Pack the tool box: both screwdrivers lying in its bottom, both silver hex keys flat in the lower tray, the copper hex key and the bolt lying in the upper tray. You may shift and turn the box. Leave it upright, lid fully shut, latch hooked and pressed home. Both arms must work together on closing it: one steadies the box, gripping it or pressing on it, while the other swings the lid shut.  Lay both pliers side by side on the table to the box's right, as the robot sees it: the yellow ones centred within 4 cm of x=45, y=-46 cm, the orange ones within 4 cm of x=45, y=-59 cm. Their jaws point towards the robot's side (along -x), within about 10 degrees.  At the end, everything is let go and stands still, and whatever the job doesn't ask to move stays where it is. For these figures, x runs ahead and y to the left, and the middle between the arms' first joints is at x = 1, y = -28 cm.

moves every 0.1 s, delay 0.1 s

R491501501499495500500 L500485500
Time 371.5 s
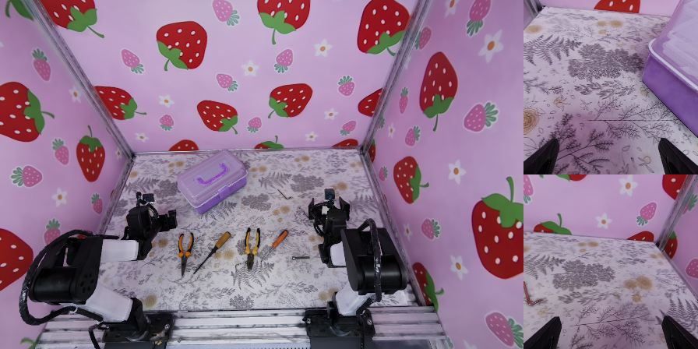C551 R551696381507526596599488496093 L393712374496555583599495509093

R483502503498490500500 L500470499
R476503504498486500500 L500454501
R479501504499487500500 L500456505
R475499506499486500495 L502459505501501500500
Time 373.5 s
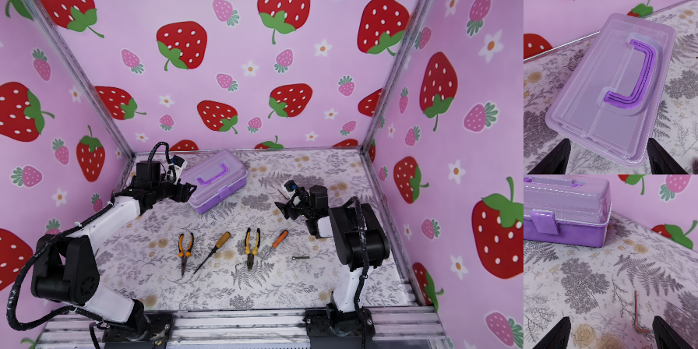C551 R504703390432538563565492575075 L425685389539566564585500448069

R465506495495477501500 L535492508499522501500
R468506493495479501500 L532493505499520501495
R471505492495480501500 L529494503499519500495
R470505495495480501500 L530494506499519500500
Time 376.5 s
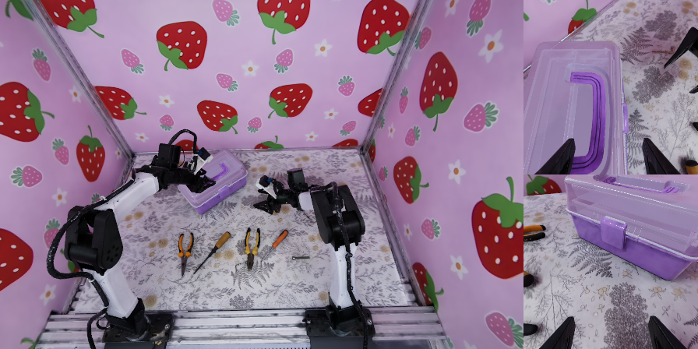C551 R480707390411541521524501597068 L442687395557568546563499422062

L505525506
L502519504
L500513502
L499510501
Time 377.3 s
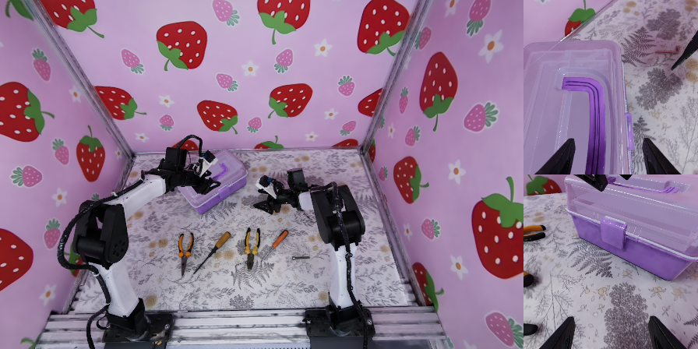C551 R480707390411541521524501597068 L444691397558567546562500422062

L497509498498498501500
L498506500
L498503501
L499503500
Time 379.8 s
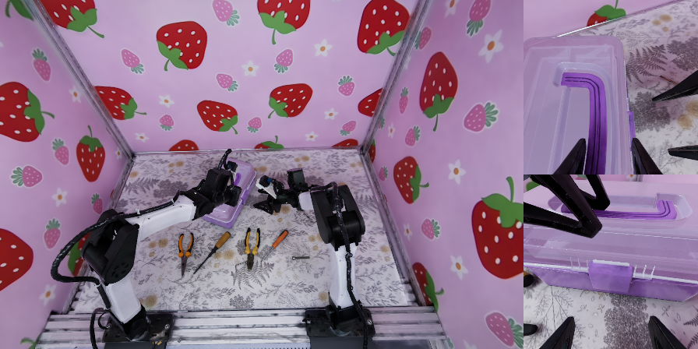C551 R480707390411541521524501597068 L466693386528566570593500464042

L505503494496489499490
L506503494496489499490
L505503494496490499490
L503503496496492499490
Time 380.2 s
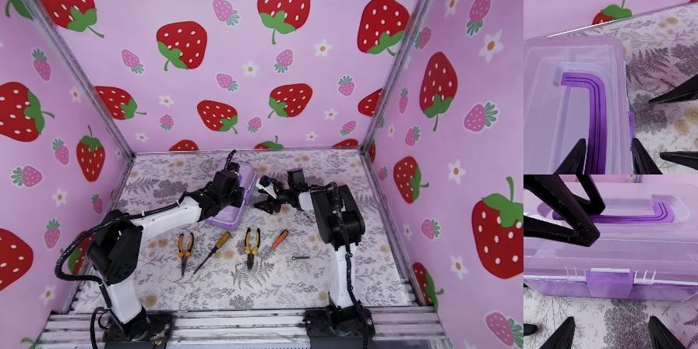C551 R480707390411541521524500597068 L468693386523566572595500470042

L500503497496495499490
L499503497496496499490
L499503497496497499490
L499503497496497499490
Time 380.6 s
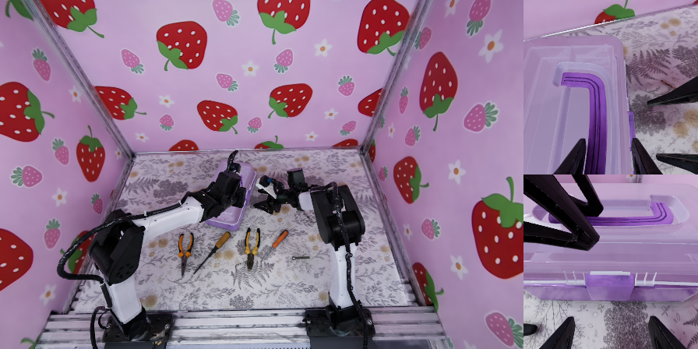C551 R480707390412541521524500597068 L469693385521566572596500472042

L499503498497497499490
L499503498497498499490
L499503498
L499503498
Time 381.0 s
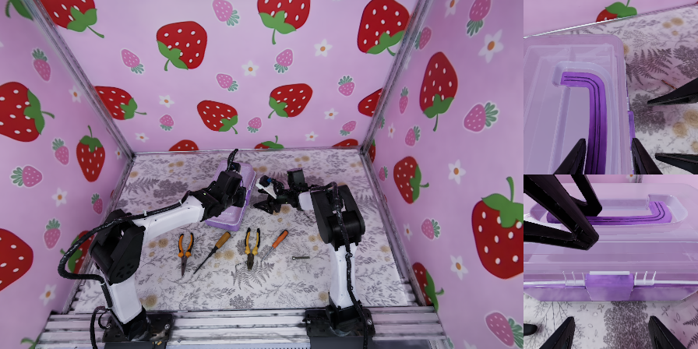C551 R480707390412541521524500597068 L469693385520567571596499474042

L499503498
L500504499
L499503499
L499503499
R491505501 L499503499
R484508502501499500500 L499503499
R484509502 L499503499
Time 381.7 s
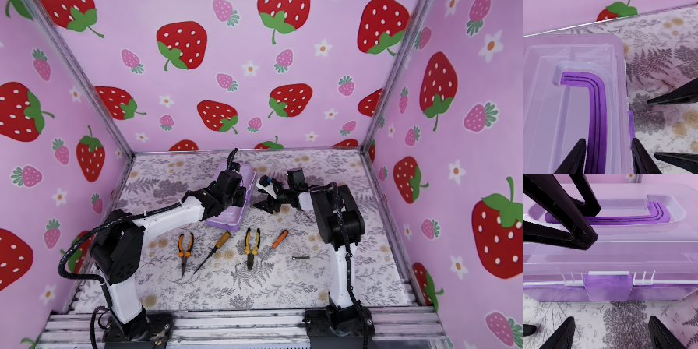C551 R480707390412541522524499597068 L469693385520567571597499474042

R482511503 L499503499
R483509506 L500503498
R487505508 L500503498
R487502509 L500503499
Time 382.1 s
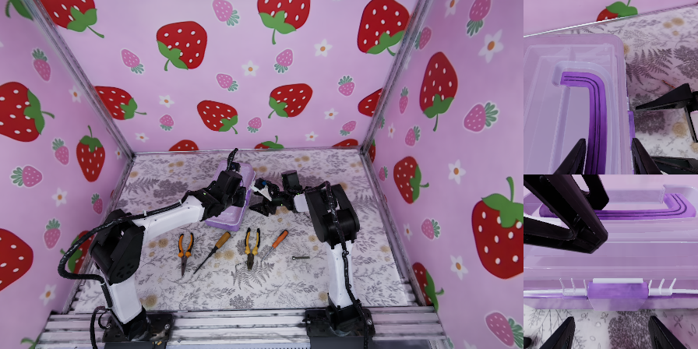C551 R475711389412542520523501597068 L469693385520567571597499474042

R488501508 L499503499
R490501508 L499503499
R492501506 L500503498
R494501506 L500503498
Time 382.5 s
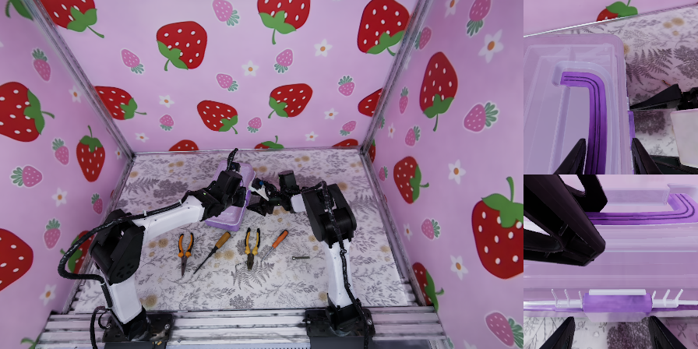C551 R473711390412542521523500597068 L469693385520567571597499474042

R495500506 L500503499
R495500505 L499503499
R496500504 L499503499
R497500501 L500503499
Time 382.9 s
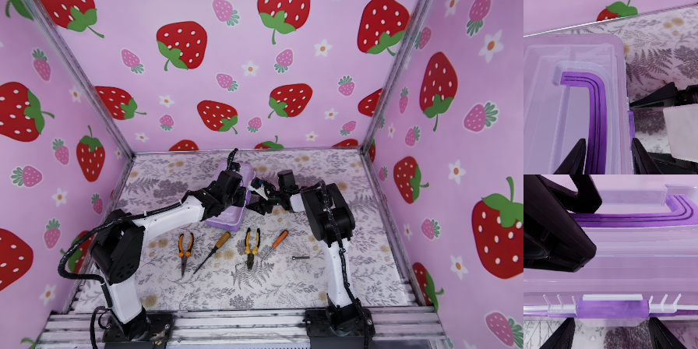C551 R472711391411541521523500597068 L469693385520567571597499474042

L500503499
L500502499
L500503499
R500500500500500500460 L500502499
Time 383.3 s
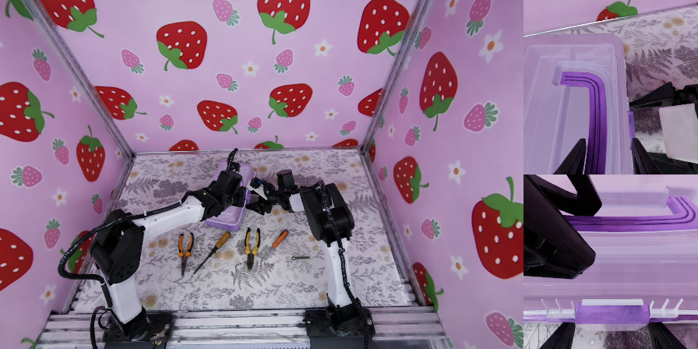C551 R472711391411541521523500597068 L469693385520567571597499474042

R500500500500500500460 L499502499
R500500500500500500460 L500502499
R500500500500500500460 L500502499
R500500500500500500460 L500502499
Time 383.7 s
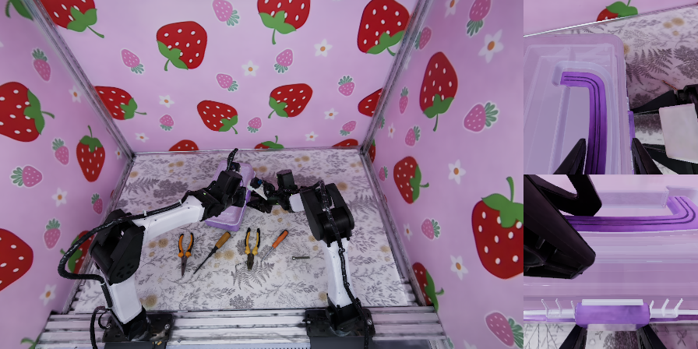C551 R472711391411541521523500597045 L469693385520567571597499474042

R500500500500500500460 L499502499
R502500500 L500502499
R503500500 L500502499
R505499499500500502490 L500502499
R506499498501500504490 L499502499
R507498498502500509490 L499502499
R507498496503499513490 L499502499
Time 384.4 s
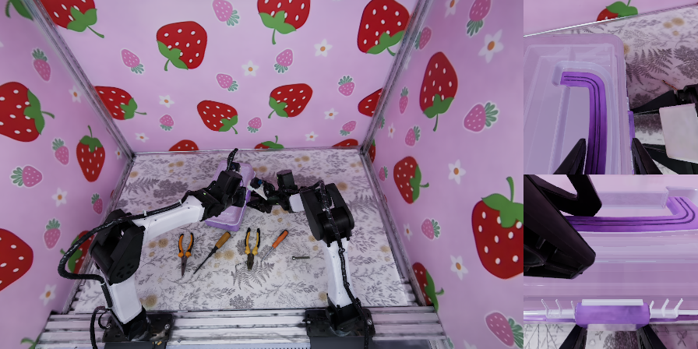C551 R472711391410538522523500597045 L469693385520567571597499474042

R508497496504499517490 L500502499
R509496496505499519490 L500502499
R508495496504499514490
R508495496502499509490 L499502499
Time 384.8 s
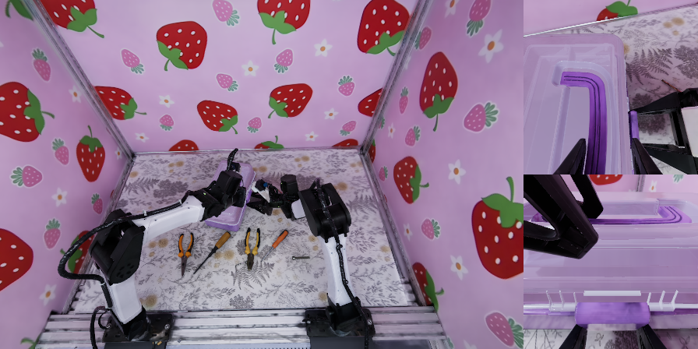C551 R473711391406524523523499597045 L469693385520567571597499474042

R507495496501499505490 L500502499
R507496496501499503490 L500502499
R506496497 L500502499
R507496497 L499502499
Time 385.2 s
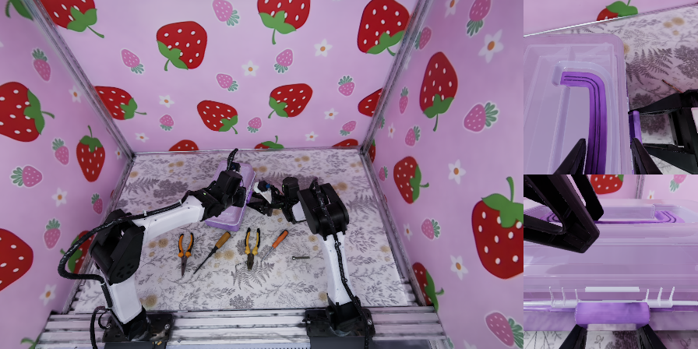C551 R473710391405521523523499597045 L469693385520567571597499474042

R505496497
R503497497
R502498498 L500502499
R500498498 L500502499
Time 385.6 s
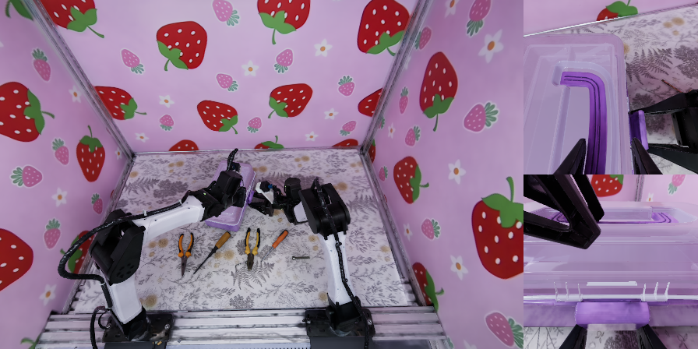C551 R475710390405519523523499597045 L469693385520567571597499474042

R500498499
hold
hold
L500502499
L500502499
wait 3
L500502499
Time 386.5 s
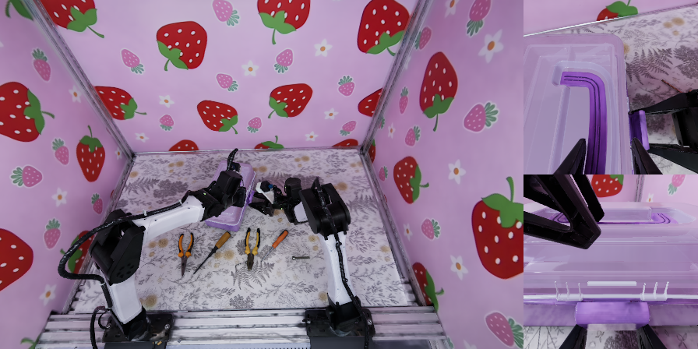C551 R475710390405520523523499597045 L469693385520567571597498474042

L500502499
L500502499
hold
hold
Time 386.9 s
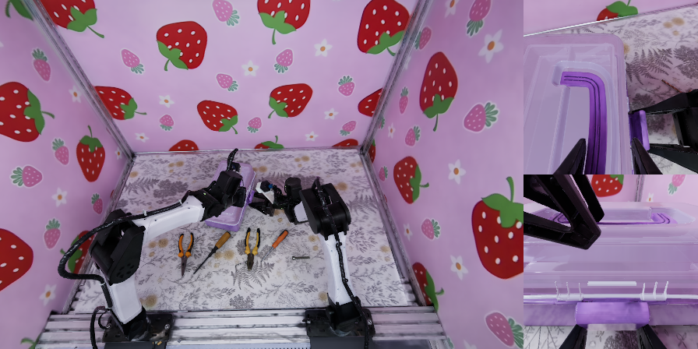C551 R475710390405520523523499597045 L469693385520567571597498474042

L499500500499500499490
L498497500499500497490
L496493500498500493490
L495488499497501489490
L491481500495501483490
L488476501494501479490
L484474502493502475490
L482473503492502473490
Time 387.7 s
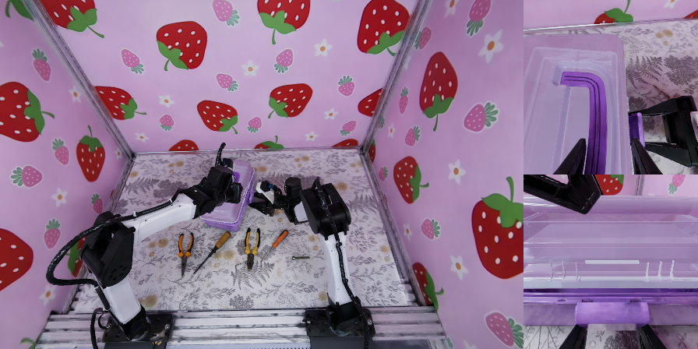C551 R475710390405520523523499597045 L465687386532566568595480475042

R499500499 L479474503492502472490
R498501500500500501490 L478476504492502473490
R497501500 L477478504493502473490
R497502500501500503490 L476480504493502474490
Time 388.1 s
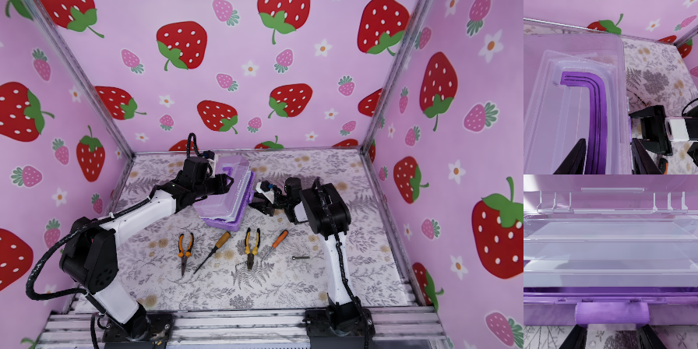C551 R475710390405520523523499597045 L457678388551559563584451477042

R497502501501500503490 L475483505493502474490
R498504501501501503490 L475485505493503474490
R498507501501501503490 L475487505493503474490
R497509502 L475489505494503475490
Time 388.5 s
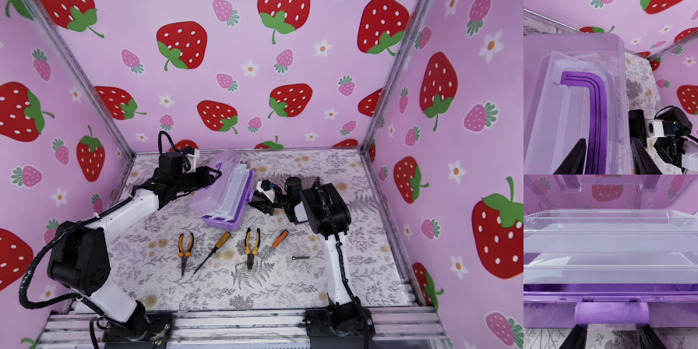C551 R475707391404517522522499597045 L446673391566546559567428482042

R497512501501501502490 L475491505494503475490
R496513502501501502490 L476493505494503475490
R496514502 L476496505494503475490
R495514502501501502490 L475498505494503476490
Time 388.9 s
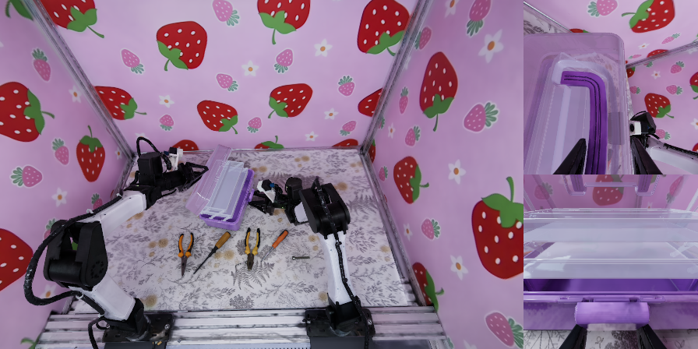C551 R475707391404514522522499598045 L435671393577529556543410488042

R495513502 L474500506494502476490
R495512502 L474501506495502477490
R495511502 L474504506495502477490
R495510502 L474506507495501477490
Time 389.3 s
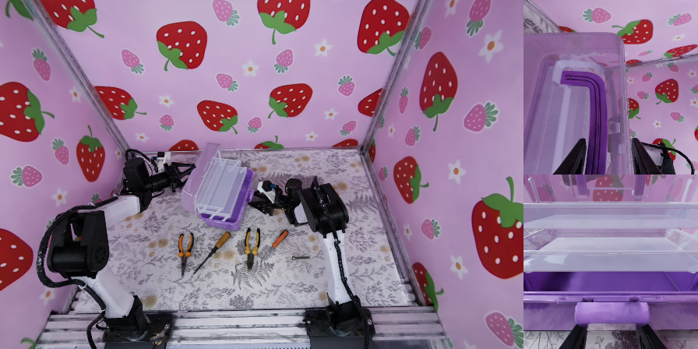C551 R475708391403513522522499597045 L424673396583511554516402494042

R495509502 L479506505496501480490
R496506502 L484505504497501484490
R496502502 L490503502499500490490
R498501502 L494501502500500494490
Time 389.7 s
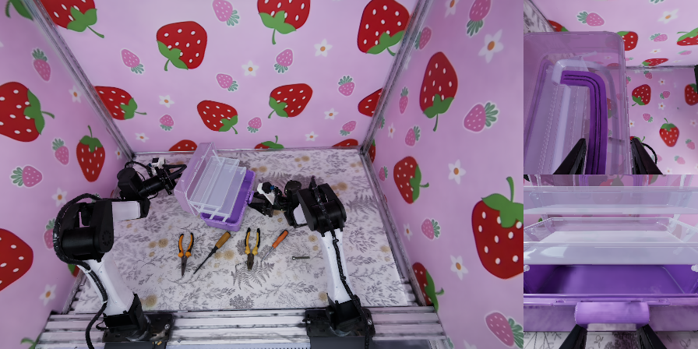C551 R474710391403513522522499597045 L418676398584496554496400500042

L498499501
L500498501
L501497501
L501498501
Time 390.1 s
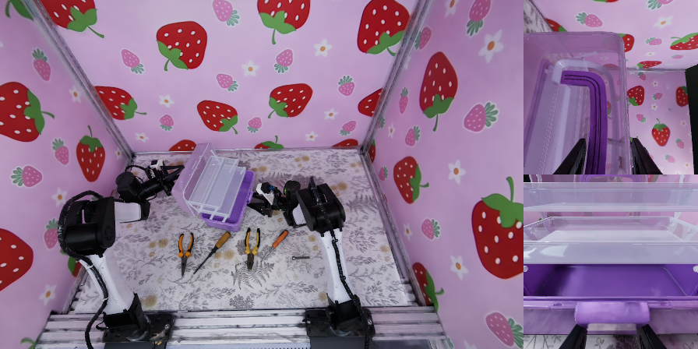C551 R474711391403513522522499598045 L417676398584494554493400501042

R501500502 L502498502
R501500502 L502498502
R501500502 L499498502499500502490
R501500502 L497497503497500502490
R501500502 L495497503495500503514
R502501501 L493498503494500503505
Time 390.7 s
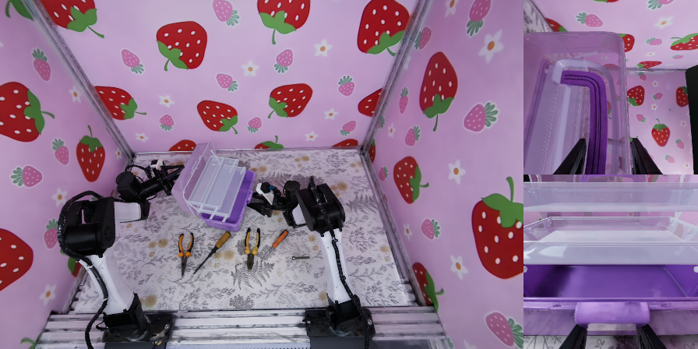C551 R473710391403513522522500598045 L417676398584495554493400502042

R502501501 L491500501494500502510
L490493500504500504500
L493489491510501506512
L491485483513502506509
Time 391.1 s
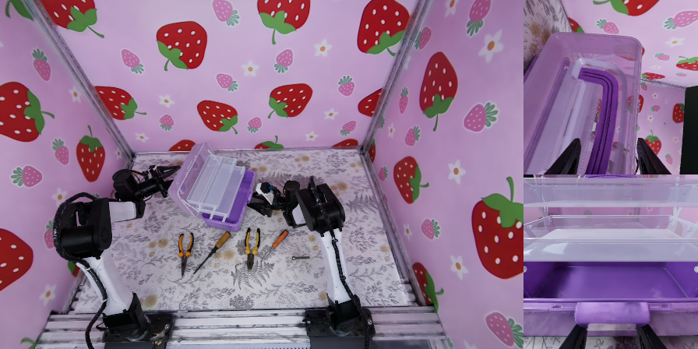C551 R473711391403513522522499597045 L411681398583503556489403522056

L489482476516503507512
L487477472519504508508
L487472474522504509511
R502500501 L487467476523504510508
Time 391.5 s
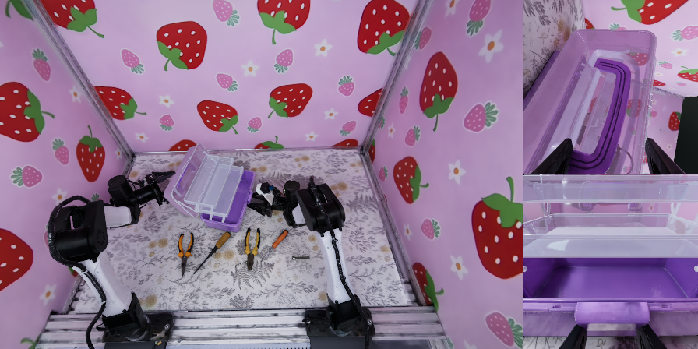C551 R473711390403513521521499598045 L407686391582507557485406532071

R502500501 L486463479525502510508
R501500501 L484461481526501511505
R502500502 L484464485525499512507
R502500502 L482468492524496512505
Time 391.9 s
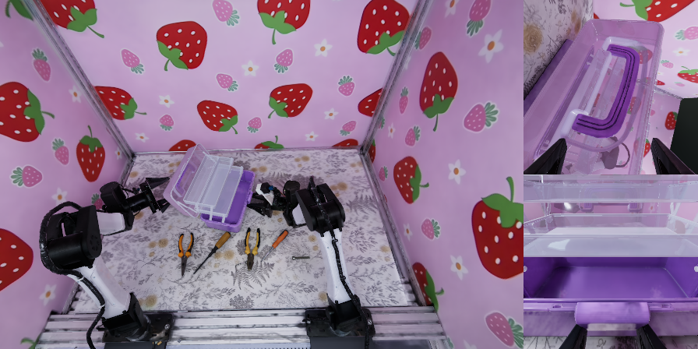C551 R473711390403513521521499598045 L403686385582507557483408536080

R502500502 L480473498522492513500
L478478501520489514500
L477484506518485516500
L476487512516482517500
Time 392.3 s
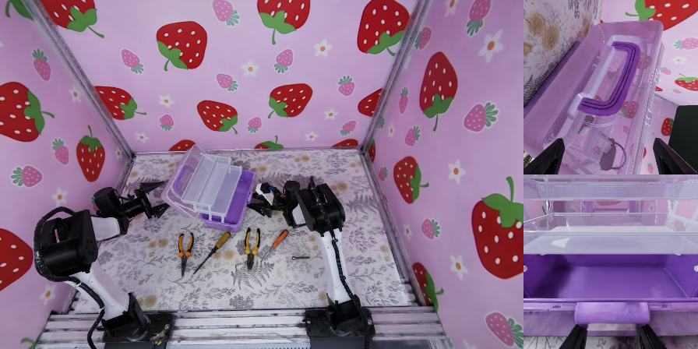C551 R473711390403513521521499598045 L398690381577513563480412542083

L476491516514480518500
L475493518513479518500
L476494519512478519500
L476493520511478519500
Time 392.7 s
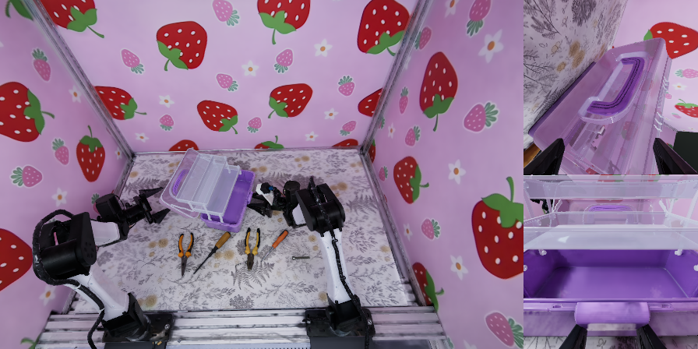C551 R473711390403513521521499598045 L395699381566524571476417550083

L477492522510478520500
L479490523508479519500
L480490524507479519500
L483490524507480519500
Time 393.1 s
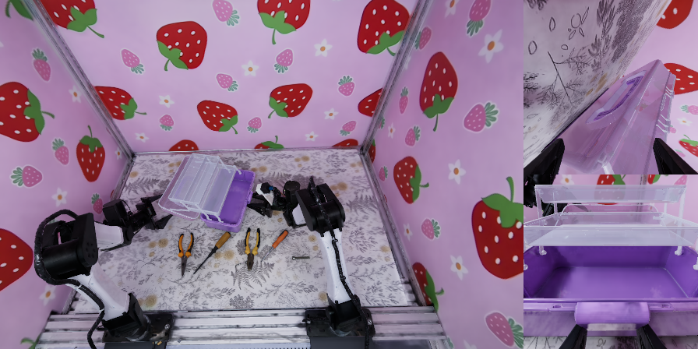C551 R473711390403513521521499598045 L393710381549541577470425559083

L487489523507482518500
L490486523508485518500
L492481522510489516500
L493481521510491516500
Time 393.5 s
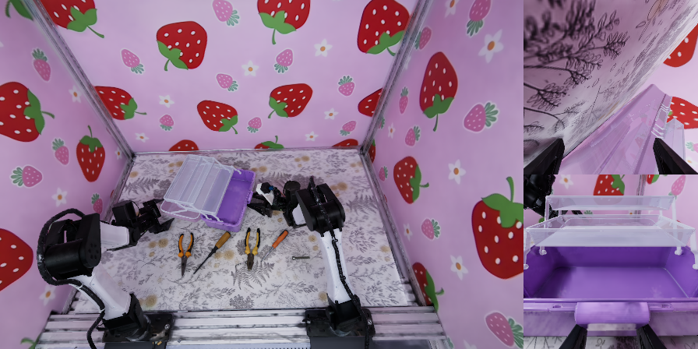C551 R474711391403513522522499597045 L392716381533553578463431562083

L492482519510493515500
R499500498 L492484517510495514500
R499500497 L490484511510497513500
R499500497 L487484506510499513500
